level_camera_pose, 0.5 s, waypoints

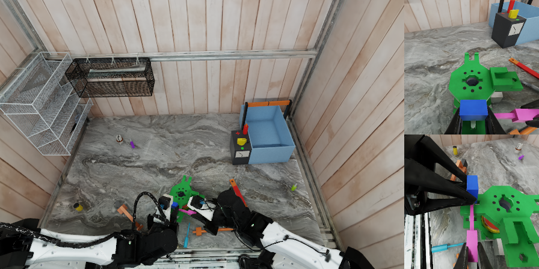R -47 777 271, -82 51 28, 32 -1 95, 12. L -124 759 287, 28 39 88, 95 0 -31, 26. Camera 903, -2 78 63, 100 3 0
R488694318418551528532499595012 L469690322528539588595500469026

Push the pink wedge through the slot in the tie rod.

R485694319418550528532499595000 L469690322529539588595500469000
